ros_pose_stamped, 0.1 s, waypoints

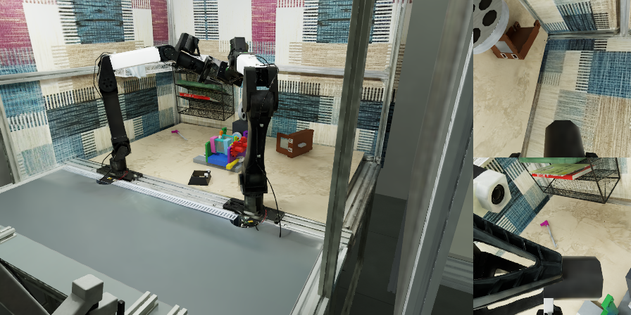R 319 -11 365, 58 72 -39, 57 -70 -43, 5. L 342 14 368, 57 -70 -43, 19 -40 90, 40. Camera -864 -705 576, 82 44 -37, 47 -88 0
right_pose: {position: {x: 0.3194, y: -0.0111, z: 0.3648}, orientation: {x: -0.816, y: -0.169, z: -0.427, w: 0.351}}
right_gripper: {position: 0.0052}
left_pose: {position: {x: 0.3417, y: 0.0139, z: 0.3684}, orientation: {x: 0.810, y: 0.244, z: 0.206, w: 0.492}}
left_gripper: {position: 0.0397}

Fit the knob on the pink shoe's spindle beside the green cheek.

right_pose: {position: {x: 0.3195, y: -0.0190, z: 0.3508}, orientation: {x: -0.816, y: -0.221, z: -0.432, w: 0.313}}
right_gripper: {position: 0.0000}
left_pose: {position: {x: 0.3247, y: 0.0319, z: 0.3832}, orientation: {x: 0.809, y: 0.237, z: 0.208, w: 0.496}}
left_gripper: {position: 0.0404}
